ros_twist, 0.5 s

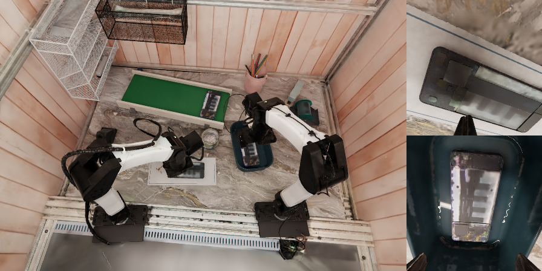R 247 -214 99, -2 -1 -100, 15 -99 0, 89. L 161 84 41, 0 1 -100, 36 -93 -1, 1. Camera -151 0 942, 46 -2 -89, -3 -100 0

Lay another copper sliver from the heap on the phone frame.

right_twist: {linear: {x: 0.000, y: 0.000, z: 0.000}, angular: {x: 0.00, y: 0.00, z: 0.00}}
right_gripper: {position: 0.090}
left_twist: {linear: {x: -0.003, y: 0.004, z: -0.023}, angular: {x: 0.02, y: 0.00, z: -0.01}}
left_gripper: {position: 0.000}
